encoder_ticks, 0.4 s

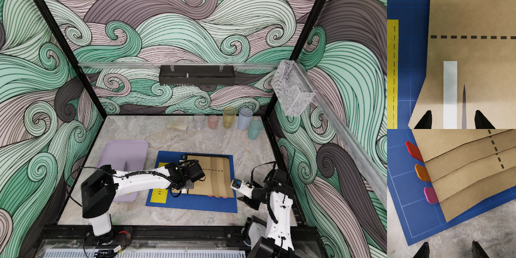R joints -27 52 30 -63 -35 -94, 157 -279 90, 34 47 -82, 90 -41 14, 43. L joints -63 106 74 -44 -22 -59, 228 -17 79, 44 -4 -90, -5 -100 2, 41. Camera -127 -68 887, 65 1 -76, 1 -100 0
1736,2638,2392,1332,1655,980,43,1331,3256,2889,1551,1797,1381,41

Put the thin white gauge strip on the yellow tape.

1736,2638,2392,1332,1655,980,42,1319,3282,2927,1506,1806,1362,40
